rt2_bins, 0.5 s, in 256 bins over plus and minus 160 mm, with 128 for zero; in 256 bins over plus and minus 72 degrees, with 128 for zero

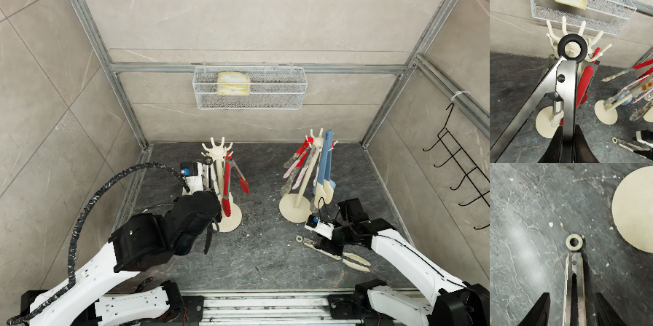R 197 -197 70, 21 42 -88, 90 -43 1, 45. L 210 166 374, 87 -19 -45, -9 -97 23, 10. Camera -115 85 886, 64 -2 -77, -1 -100 1

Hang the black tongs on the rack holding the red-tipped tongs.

0 127 128 128 128 128 128 132 128 128 128 128 128 128 255
